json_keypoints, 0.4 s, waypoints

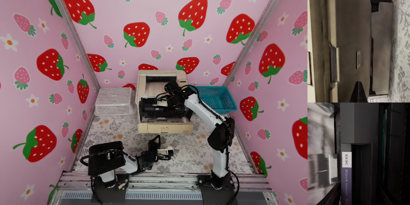R 397 -9 211, 33 37 -87, 94 0 35, 59. L 219 31 132, 93 -34 -10, -11 0 -99, 0. Camera -127 55 888, 64 1 -77, 1 -100 0
{"right": {"points": [358.3, -53.8, 315.2, 360.7, -9.1, 197.1, 434.2, -8.8, 224.9]}, "left": {"points": [107.3, 71.6, 144.6, 218.3, 30.8, 122.2, 220.5, 30.8, 142.1]}}

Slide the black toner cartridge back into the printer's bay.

{"right": {"points": [347.8, -65.2, 329.0, 342.2, -26.0, 208.2, 421.9, -25.1, 233.9]}, "left": {"points": [107.2, 71.7, 144.4, 218.3, 30.9, 122.1, 220.5, 30.9, 142.0]}}
